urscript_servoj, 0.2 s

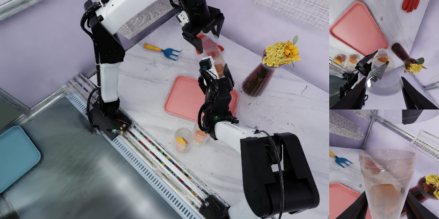R joints 51 103 49 50 21 -30, 363 49 192, 87 49 -8, 46 -72 53, 64. L joints -25 107 129 -88 12 -106, 345 105 299, 26 -35 -90, 94 -14 32, 66. Camera -89 -114 716, 33 33 -88, 68 -73 -2
servoj([0.8896, 1.8061, 0.8552, 0.8684, 0.3700, -0.5277]) # right
rq_move(81) # right
servoj([-0.4291, 1.8653, 2.2442, -1.5441, 0.2138, -1.8542]) # left
rq_move(75) # left

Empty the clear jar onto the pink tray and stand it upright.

servoj([0.9423, 1.7593, 0.8831, 0.5763, 0.5148, -0.6004]) # right
rq_move(120) # right
servoj([-0.4622, 1.7217, 2.0534, -1.3535, 0.1082, -1.6771]) # left
rq_move(118) # left
